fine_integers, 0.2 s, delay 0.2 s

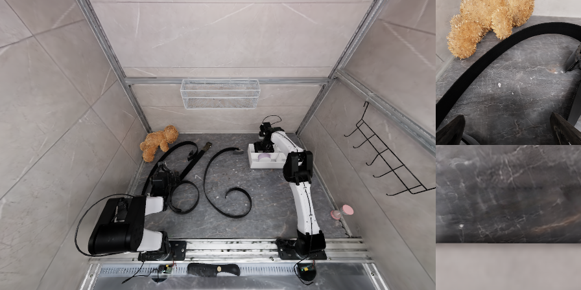R 547 -240 21, 21 -1 -98, 0 -100 1, 75. L 352 356 63, 83 23 -51, 24 -97 -5, 94. Camera -50 66 798, 65 -1 -76, -1 -100 0
54678,-24015,2145,31166,-13,3342,7525,35205,35621,6264,-25801,-2832,-14596,9441

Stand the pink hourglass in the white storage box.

54695,-24026,4572,31138,-16,3542,7622,35206,35628,6272,-25794,-2833,-14598,9440
